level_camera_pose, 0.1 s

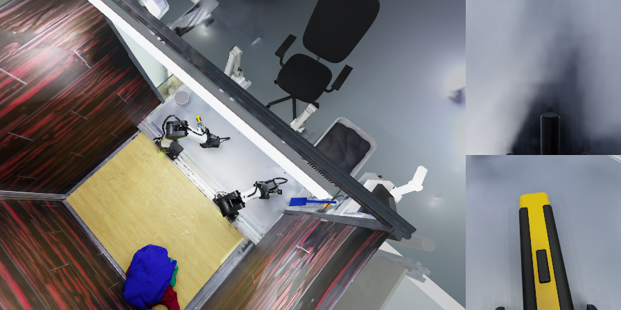R -244 1351 554, -23 51 83, 96 1 26, 53. L 224 1355 82, 35 94 -2, -7 0 -100, 37. Camera 1369, -1 97 25, 100 1 0
R439838388477551583596501526053 L556839271535594498493500400037

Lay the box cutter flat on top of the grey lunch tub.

R439838388476551583596501527052 L556840270534594497493500400037
